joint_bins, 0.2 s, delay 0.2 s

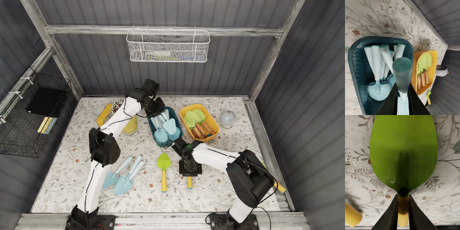R joints 40 97 57 -50 1 41, 210 -126 20, -1 -1 -100, -1 -100 1, 21. L joints -26 140 141 -61 13 -52, 509 12 138, 33 -41 -85, 29 -81 51, 21. Camera -106 -40 893, 62 -1 -79, -1 -100 0

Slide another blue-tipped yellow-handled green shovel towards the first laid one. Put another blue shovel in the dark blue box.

128 128 128 128 128 128 0 128 129 124 131 128 127 0
